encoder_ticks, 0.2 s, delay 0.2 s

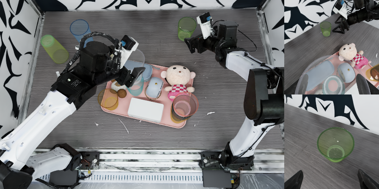R joints 4 114 69 8 -25 -14, 523 -207 102, 70 46 -54, 52 -85 -5, 89. L joints -34 76 64 -22 12 8, 321 52 258, 56 -62 -55, -74 -67 1, 82. Camera 2 1 873, 31 3 -95, 0 -100 -3
2091,3349,2838,2142,1766,1886,89,1666,2910,2779,1798,2189,2142,82

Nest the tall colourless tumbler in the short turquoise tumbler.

2106,3375,2883,2170,1803,1895,90,1665,2870,2731,1842,2194,2144,75
